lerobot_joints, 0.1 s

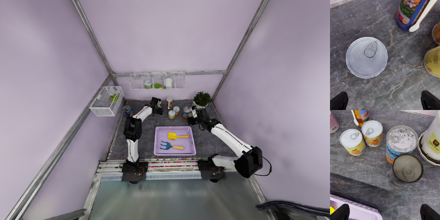R joints 23 72 57 -32 5 5, 338 -184 189, 68 17 -71, 25 -97 1, 88. L joints -19 118 95 -32 1 3, 501 126 107, 53 -22 -82, -39 -92 -1, 88. Camera -121 59 877, 63 -1 -77, -2 -100 -1
{"right_j1.pos": 22.7, "right_j2.pos": 71.8, "right_j3.pos": 57.4, "right_j4.pos": -31.5, "right_j5.pos": 5.5, "right_j6.pos": 4.8, "right_grip.pos": 100, "left_j1.pos": -19.2, "left_j2.pos": 117.5, "left_j3.pos": 94.5, "left_j4.pos": -32.0, "left_j5.pos": 1.3, "left_j6.pos": 2.9, "left_grip.pos": 100}

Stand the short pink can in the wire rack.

{"right_j1.pos": 22.7, "right_j2.pos": 71.8, "right_j3.pos": 57.4, "right_j4.pos": -31.5, "right_j5.pos": 5.5, "right_j6.pos": 4.8, "right_grip.pos": 100, "left_j1.pos": -17.1, "left_j2.pos": 119.8, "left_j3.pos": 97.6, "left_j4.pos": -28.3, "left_j5.pos": -0.4, "left_j6.pos": -1.0, "left_grip.pos": 100}
